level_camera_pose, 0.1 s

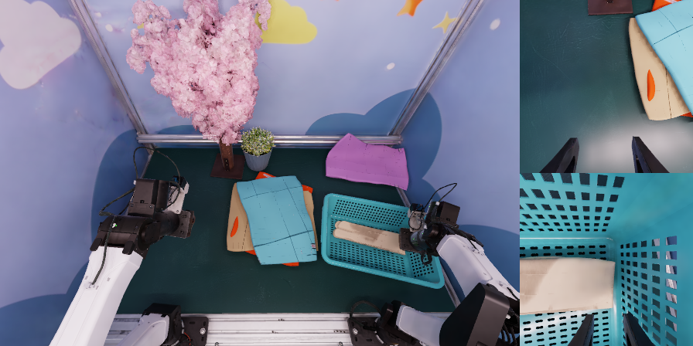R 509 716 290, 25 91 32, 95 -17 -25, 30. L -211 581 303, 9 83 55, 99 0 -16, 51. Camera 793, 1 77 63, 100 -1 0
R627679323525591532595483475030 L447645326509583555599500484051

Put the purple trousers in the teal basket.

R627675322524592531595484475030 L447645326509583555599500484052
